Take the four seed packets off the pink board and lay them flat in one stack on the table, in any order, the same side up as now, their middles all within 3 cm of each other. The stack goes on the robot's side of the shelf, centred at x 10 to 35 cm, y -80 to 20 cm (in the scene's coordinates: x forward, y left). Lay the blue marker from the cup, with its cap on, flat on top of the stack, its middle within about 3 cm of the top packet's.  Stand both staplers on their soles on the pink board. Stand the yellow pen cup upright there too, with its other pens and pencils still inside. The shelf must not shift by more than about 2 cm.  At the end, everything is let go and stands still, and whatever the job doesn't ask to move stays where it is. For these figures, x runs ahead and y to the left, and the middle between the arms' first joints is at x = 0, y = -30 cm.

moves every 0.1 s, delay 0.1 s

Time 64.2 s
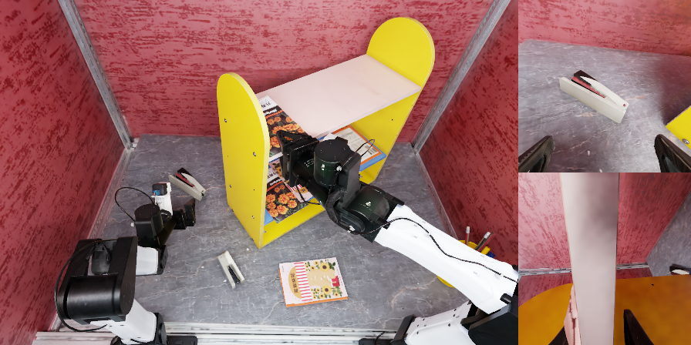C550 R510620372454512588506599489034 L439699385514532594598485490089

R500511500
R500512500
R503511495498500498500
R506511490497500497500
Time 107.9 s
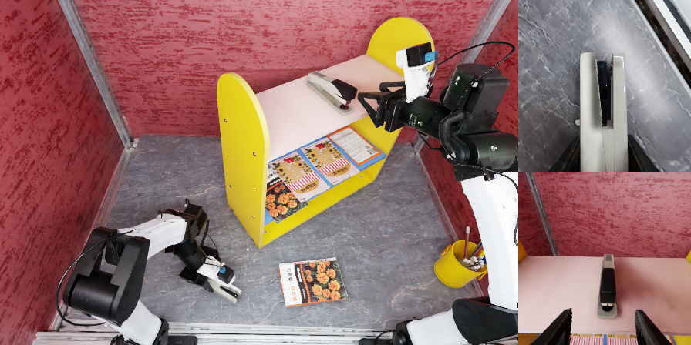C550 R557596384446519582583499555055 L471718326543586472450497414036

R500514508496499499500 L499504499500500501465
R500511507497499499500 L498504499
R500508506 L498493499
R500504503 L498484500
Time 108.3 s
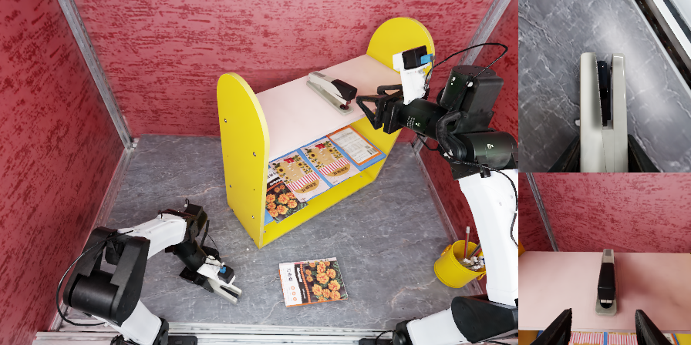C550 R557600385445522581583500556055 L471718326543586472450497413036

L497478500
L498477500
L498474502
L498475502
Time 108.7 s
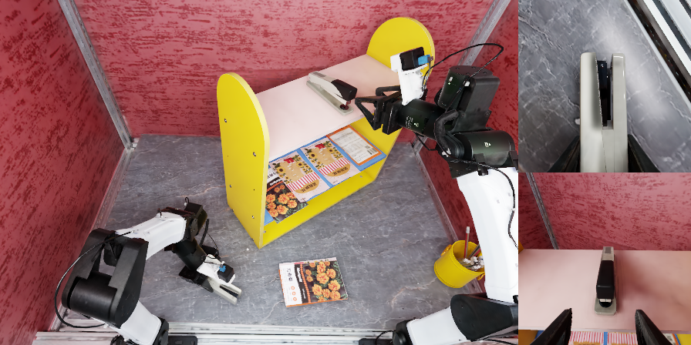C550 R557600386445523581583500556055 L471715325543586471450496413036

L497475501
L497477502
L497478501
L498478501
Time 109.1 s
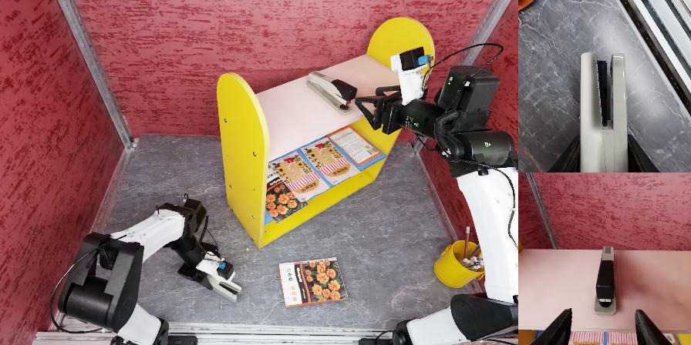C550 R557600386445523581583500556055 L471711325543586471450496413036

L498478501
L498479501
L497482501
L497485501
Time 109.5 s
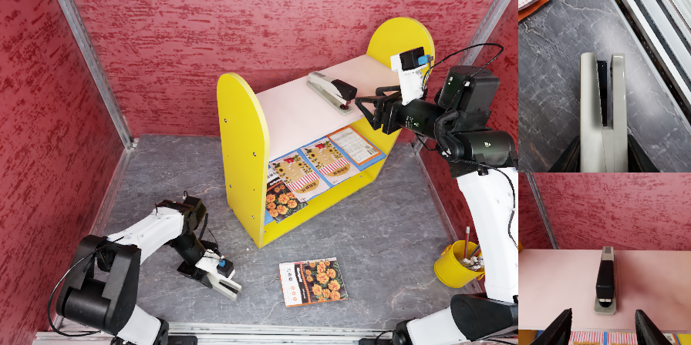C550 R557600386445523581583500556055 L471709325543585471450495413036

L497486502
L498487502
L498487503503501500490
L498487503503501500490
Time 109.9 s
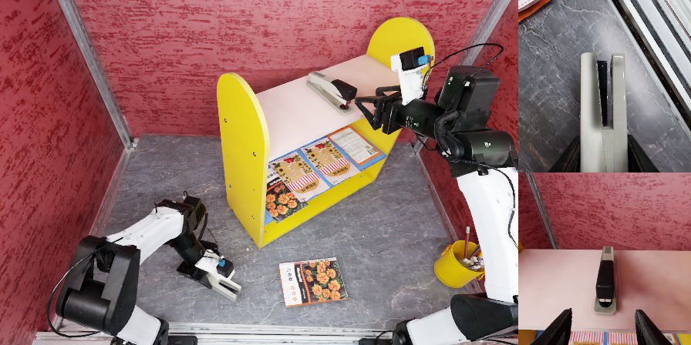C550 R557600386445523581583500556055 L470708325543585470450495414036

L498489502
L498494500
L498498499
hold
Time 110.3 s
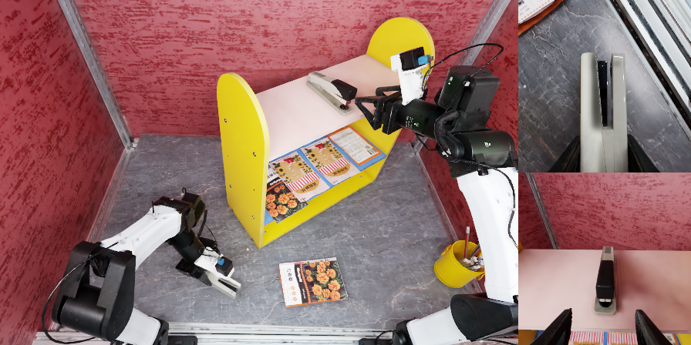C550 R557600386445523581583500556055 L470705325543586472449497414036

hold
hold
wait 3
L511490503505498496490
L522480504509496492490
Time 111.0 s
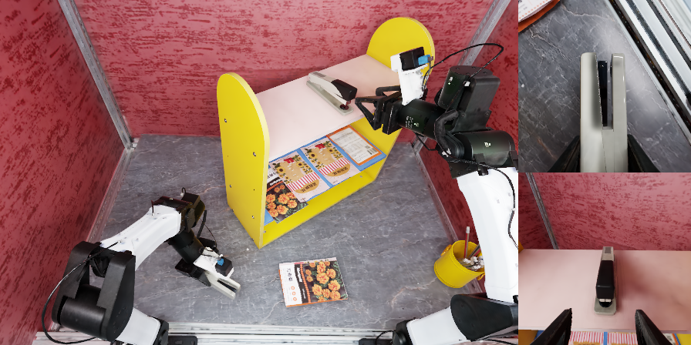C550 R557600386445523581583500556055 L470705325542586472449497414036

L526476505511496491490
R496509489496498503500 L531473505511495489490
R492520479492495505500 L532475505509493488490
R489530469488492506500 L534473507510492486490
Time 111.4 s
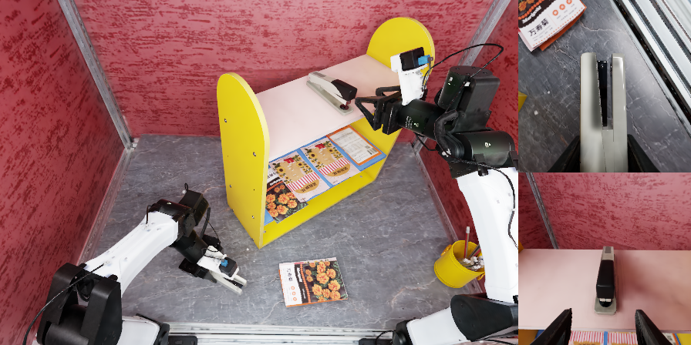C550 R557603384445524580582502557055 L476698326548586484452511413036

R486531464486491507507 L536471508511492485490
R485531463485490508507 L536471508511492484490
R484535463484490508500 L536472507510493485490
R482539462483489508500 L536472508510493485490
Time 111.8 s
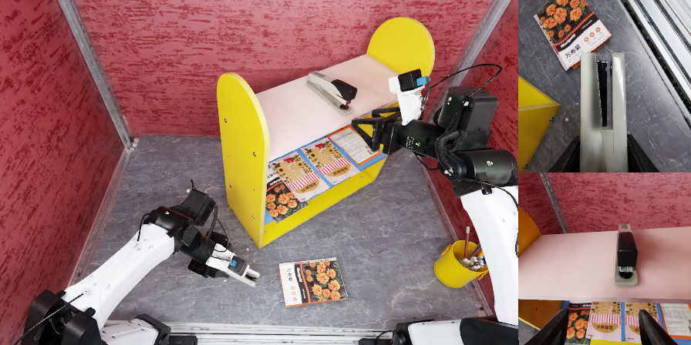C550 R555611374438529573578514561062 L485689327557582498459526413036

R481540461482489509500 L536473508511493485490
R481539461482488509500 L535472510512492485490
R481537461482488509507 L534472512513491485490
R481537460482488508507 L533472515513490486490
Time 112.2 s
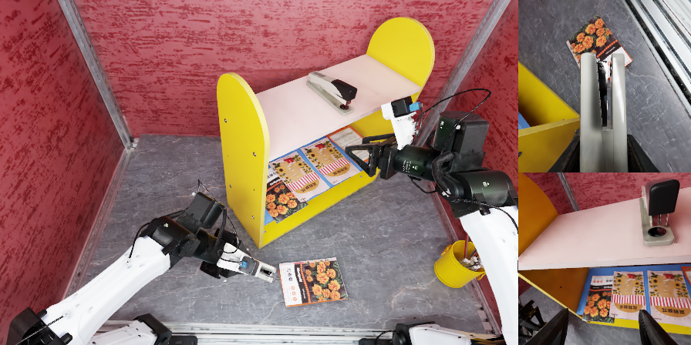C550 R551621364429534562570528565065 L494681326566575507465539415036

R481537460482488508500 L533471516514490486490
R482538459482489508500 L534469517515490485490
R482538459482489509500 L534467517516490484490
R482537459482489509500 L534465518516490484490
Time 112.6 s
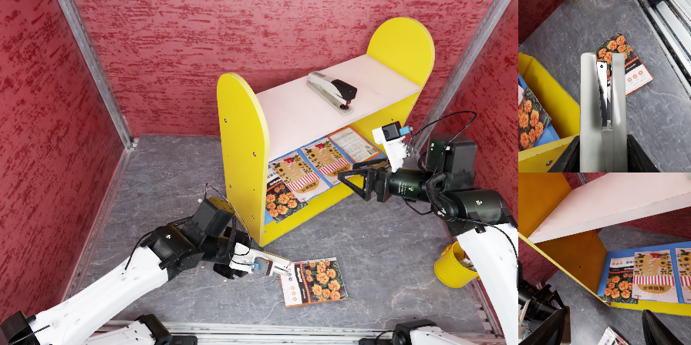C550 R547632354421537550562543566068 L502674327572567518473551418036

R483535460482488509507 L525472517513491486490
R483533461483488509507 L517478516510493489490
R483533461484488508500 L511484514507494491490
R482533461484488508500 L509487511506496492490
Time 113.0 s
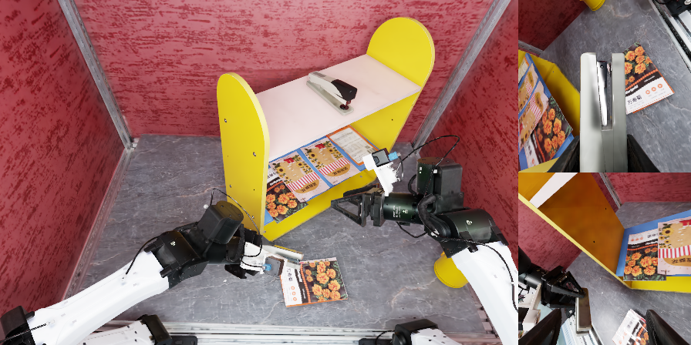C550 R543643343415538536552558563075 L507671329574562526480557421036

R481532462485489509500 L508488509505497493490
R482528466486490508500 L508488508505498493490
R477527471488491507500 L508489507505498493490
R472525476489492507500 L507489506505499494490
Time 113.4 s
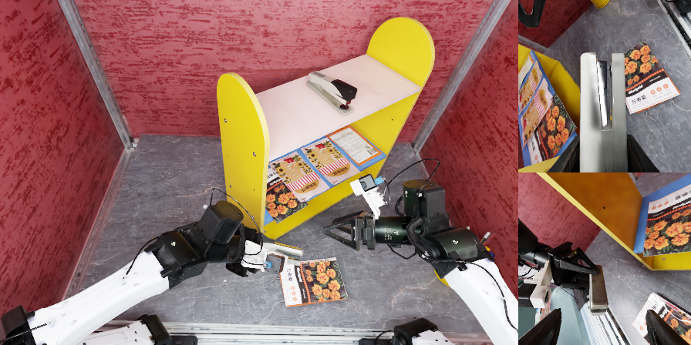C550 R538653333410536523542569559075 L507670330574560528483558421036

R478518484492495505500 L506489505504499495490
R477514494495498504500 L505490503503500496490
R477509503 L503493502502501497490
R475512503 L502496501
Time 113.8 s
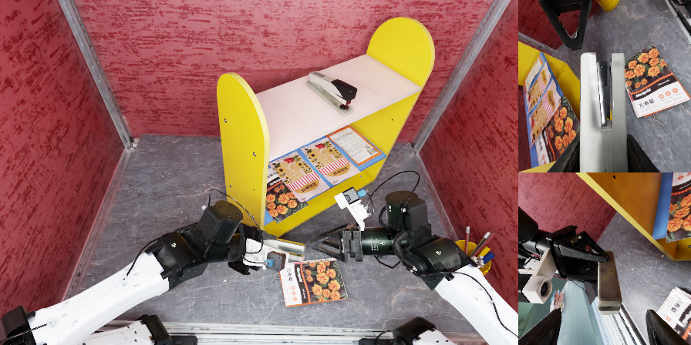C550 R530657328407533514535574557075 L509668332576556531486562422036

R483512505 L501498500
R486511506499503500492
R487510505499503500492
R486512503
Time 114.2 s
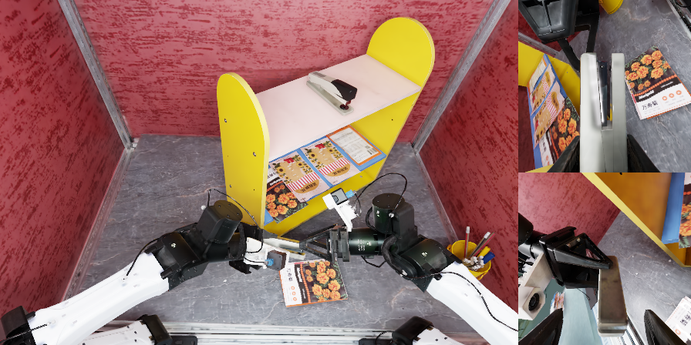C550 R525659329406532515535574557068 L509668332577556531487562423036

R488513502
R490512502 L500500498
R491512502
R491512501
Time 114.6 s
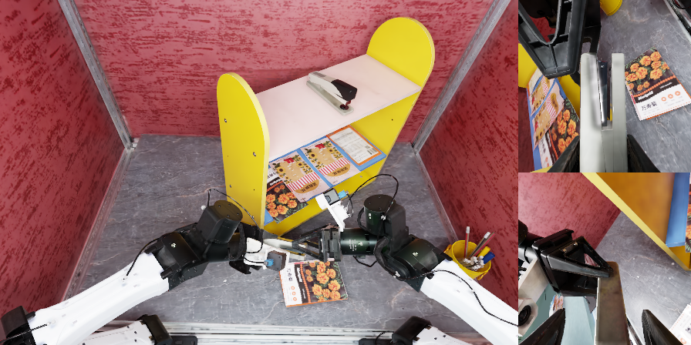C550 R521660330407532515535575557068 L509668331577555530486562423036

R491512501
R493511499
R496510499
R498510499
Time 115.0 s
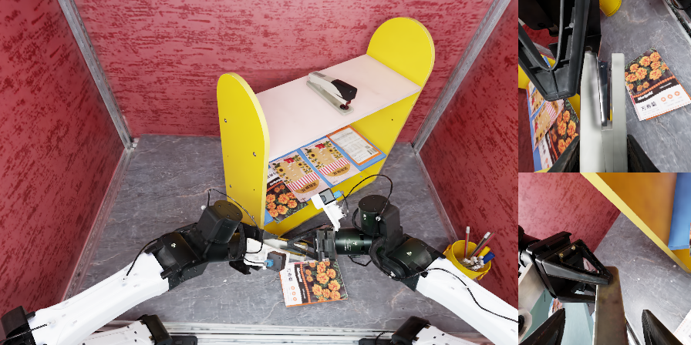C550 R519660331407532516535575557068 L509668331578555530486562423036

R499510498
R499511498
R499511498
R499509498
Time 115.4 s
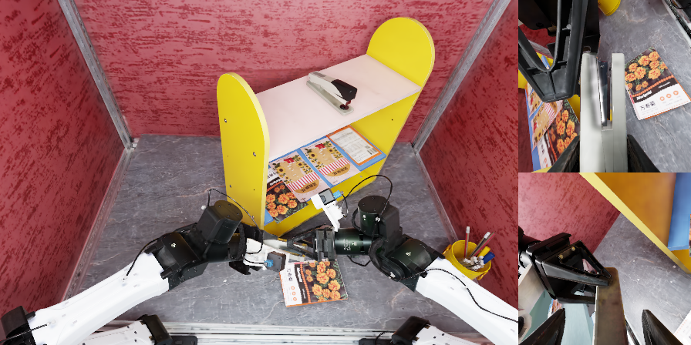C550 R519662331407533516536575556068 L509668331577556530485562423036

R499505499
hold
hold
hold
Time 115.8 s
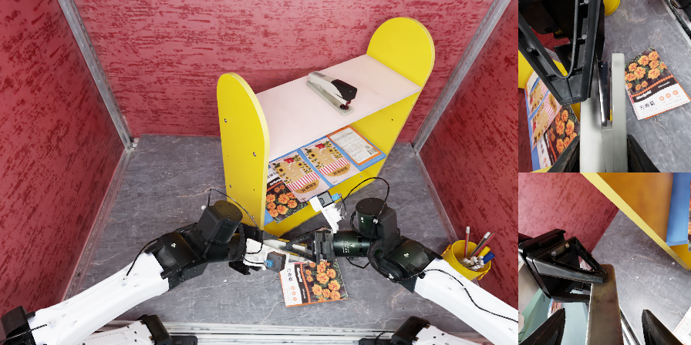C550 R519663330407533516536575555068 L509668331577556530485562423036

R499503497500500500482
R499505493500500500482
R499505494500500500460
R501500497501500500460
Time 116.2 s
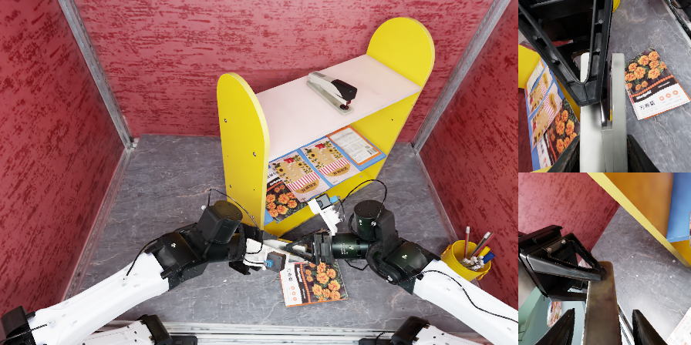C550 R519666329407535515537575554035 L509668331577556530485562423036

R501494500502501501464
R502496501502501500471
R502496501502501500471
R502496501501501500471
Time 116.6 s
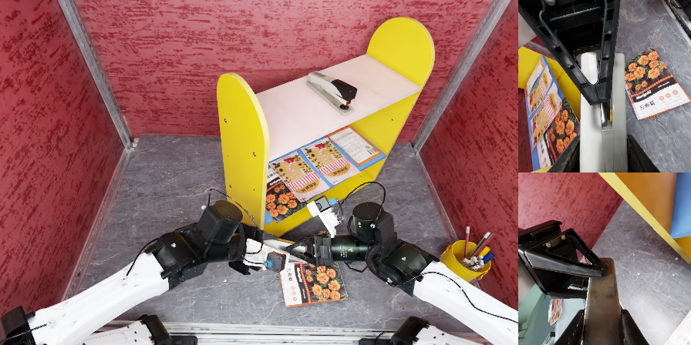C550 R518665328407534514536575555029 L509668331577556530485562423036

R502496501 L501499501501499500533
R502497501 L501500500500499500533
R502497501 L500500501500499500529
R500495500 L499503502
R499494500 L498505501
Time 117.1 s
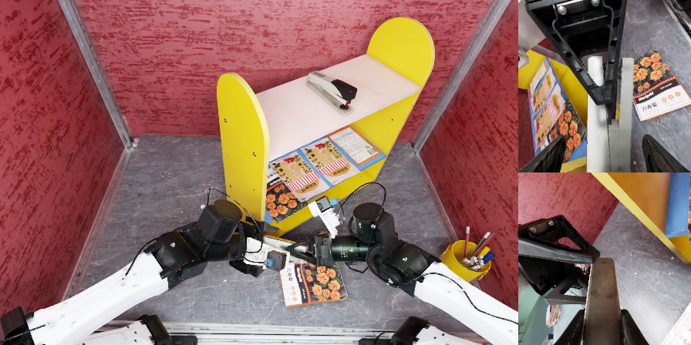C550 R519666329408535516538575554029 L509667331578555530486563423067

R499494500 L499505501
R499494500 L499505501
R505493498 L487496496
R510491495 L475488491
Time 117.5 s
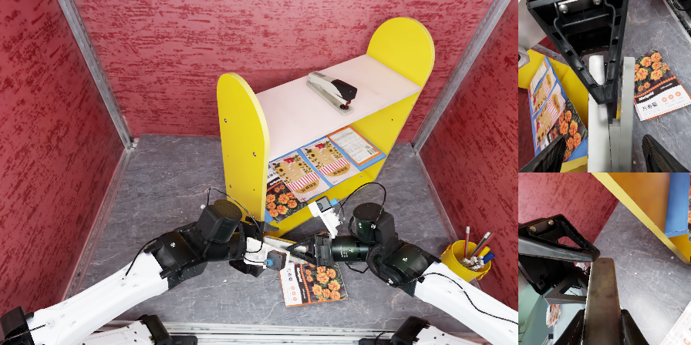C550 R519665329408535516538575554029 L509666331578555531486563423067

R515490494 L466481486
R516479495504501500490 L462481491499497501500
R515470497506503497490 L462487495498495501500
R510471498506503497490 L471500496496496502500
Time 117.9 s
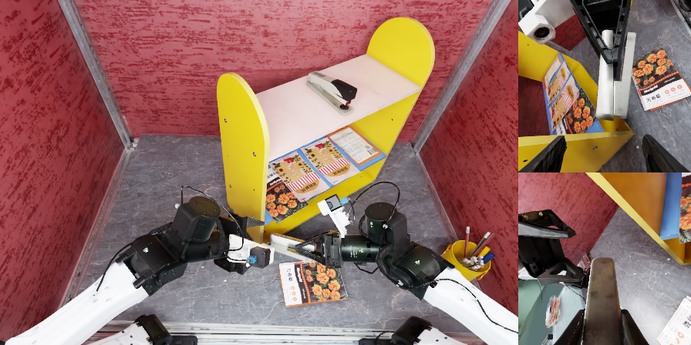C550 R524659328408533519538573557029 L498657331577551538494566425067

R509469503507506495490 L476506503495494502500
R509474506506509493490 L481508508495493501500
R509471509506511492490 L480507515496490500500
R507479507505508493490 L486507510496493499500
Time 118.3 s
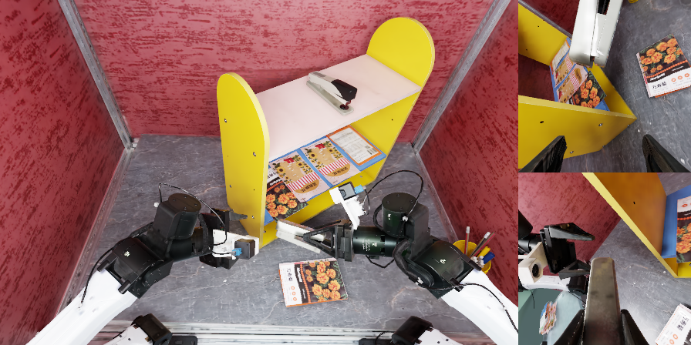C550 R527645329410532529543566561029 L490657335572551546503565424067

R506480508505509493490 L486507511496492498500
R506480509505510491490 L485508514496490498500
R506472510506511491490 L482508519497487497500
R506478510506509493490 L487509514497490498500
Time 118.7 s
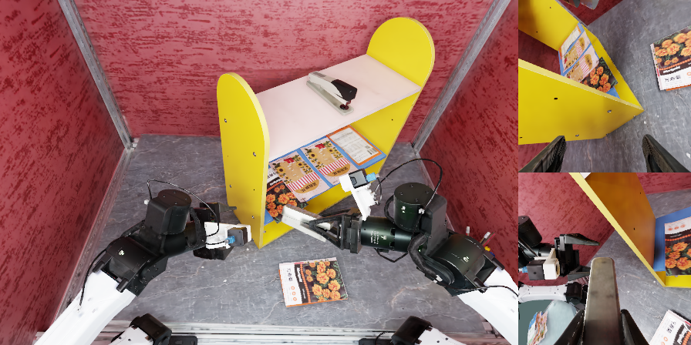C550 R528634330414534538551559563029 L485656340568550554513564424067

R507478511506509493490 L485509516497489498500
R507480511505510492490 L483509519498488498500
R507471512507511492490 L479509524498485498500
R506477509506509494490 L484511519497489499500
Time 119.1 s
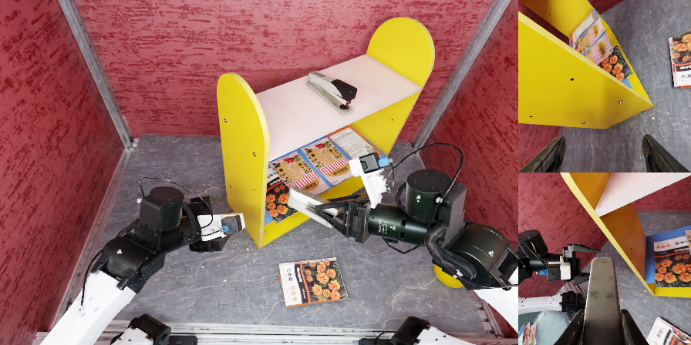C550 R530623332418534547558551564029 L480656346562548562525563426067

R507478511507510493490 L484510520497488498500
R506478514506511491490 L482510522497486498500
R505472516508511491490 L478510526498484497500
R505468521510512491490 L475512530497481497500
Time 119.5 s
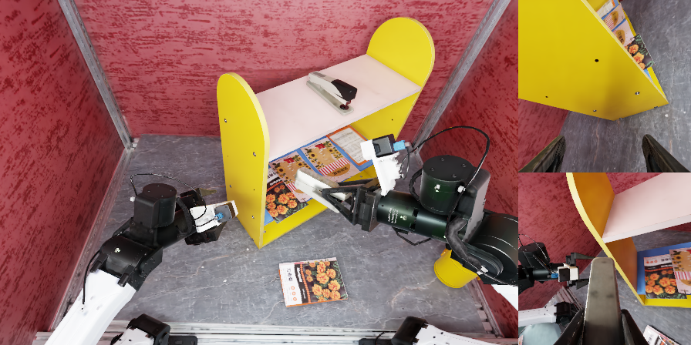C550 R531611334424532557565543563029 L475655352555545570536562431067

R506471525511513490490 L472511533497480496500
R504481524508511491490 L477510528498483497500
R499488531508510490490 L485509518498489498500
R497492537508509489490 L493509508498494499500
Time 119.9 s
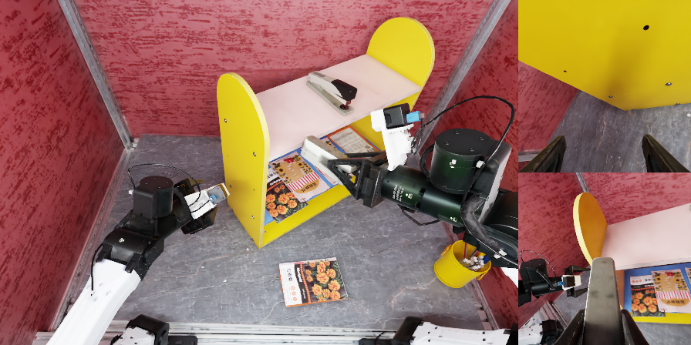C550 R533600340431529567573532561029 L468656361544546577549560437067

R496494534507508491490 L496507503499497500500
R495497539507507492490 L497509502
R493500542508506492490 L497509502
R492498543508505493490 L498509501
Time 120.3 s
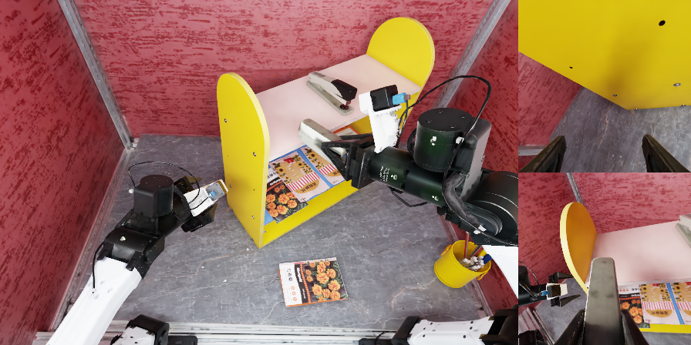C550 R531598349438530572578521559029 L468656361543545578551560438067

R488499547509504494490 L498509501
R486499548509503495490 L498507501
R485498550510502496490 L499504501
R487496538509501498490
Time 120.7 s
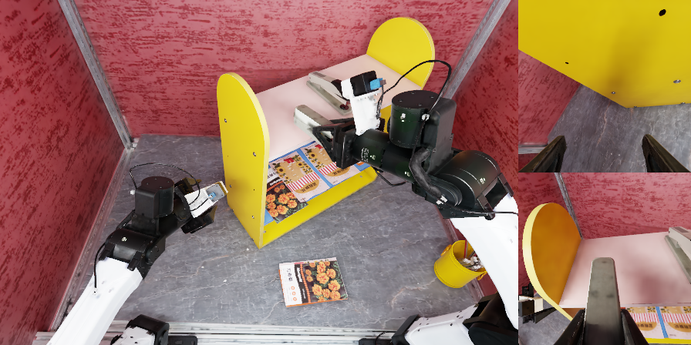C550 R528600363443531576582511556029 L467658361542546578551559438067

R486497537509501498490
R486497536509500498490
R486498540509501498490
R488500532507501499490
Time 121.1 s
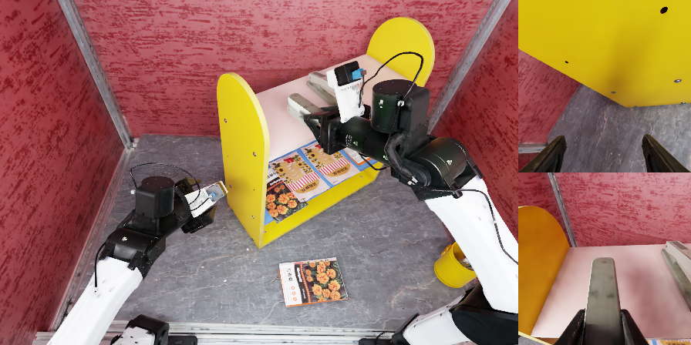C550 R525602373445529579583504556029 L467658362542546578551559438067

R489504526506500500490
R491504521506500501490
R492506521505500501490
R492510519
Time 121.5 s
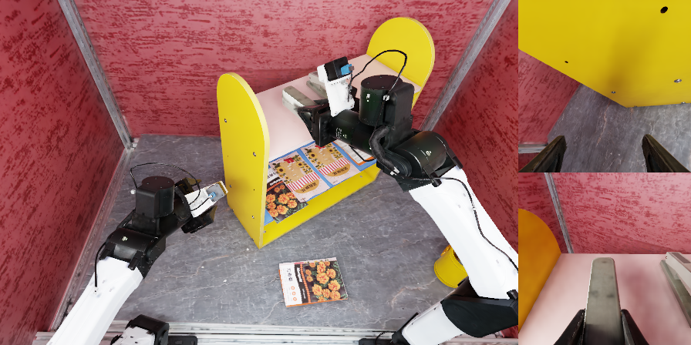C550 R524603378446527580583501556029 L467658362542547578551559438067

R492512516
R492514514
R492517513
R494514512
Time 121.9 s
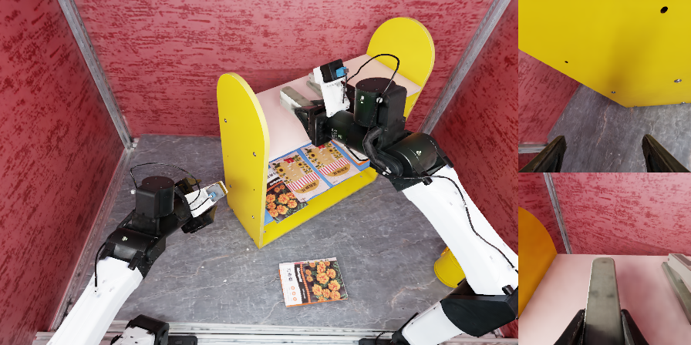C550 R522606381446527580583500556029 L467658362542547578551559438067

R495511510
R495509509
R496506508
R498501506502501502490
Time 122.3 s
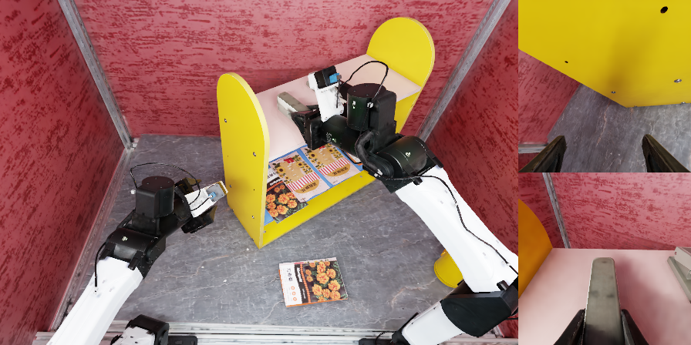C550 R521610382446528579583500556029 L467658362542547578551559438067

R498498505503501502490
R499499504502501502490
R499500504
R499501504
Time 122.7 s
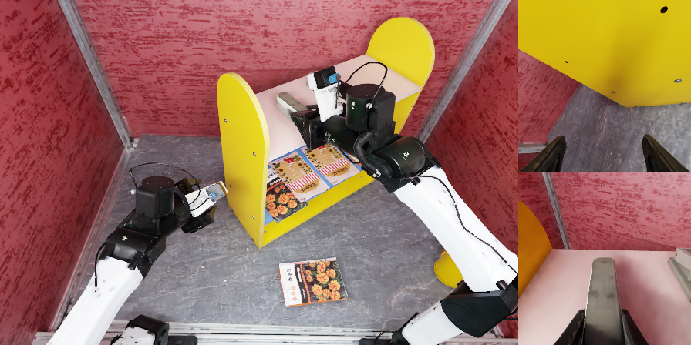C550 R521610383446527580583500556029 L467658362542547578551559438067

R499500503
R500499502
R500498501
hold
